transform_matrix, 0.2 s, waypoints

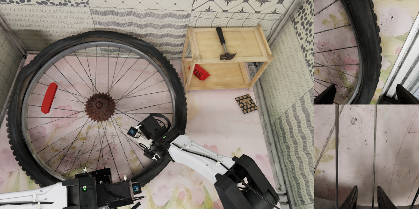R 271 -73 50, 27 15 -95, 88 -44 18, 32. L 97 77 116, 24 -1 -97, -95 -21 -23, 93. Camera 5 -56 881, 48 -3 -88, 2 -100 4
right matrix: 0.396 0.877 0.272 0.271 0.884 -0.445 0.146 -0.073 0.249 0.182 -0.951 0.050; gripper: 0.032
left matrix: 0.196 -0.951 0.240 0.097 -0.979 -0.205 -0.013 0.077 0.062 -0.233 -0.971 0.116; gripper: 0.093

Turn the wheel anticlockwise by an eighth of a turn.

right matrix: 0.389 0.877 0.284 0.276 0.883 -0.442 0.157 -0.073 0.263 0.189 -0.946 0.052
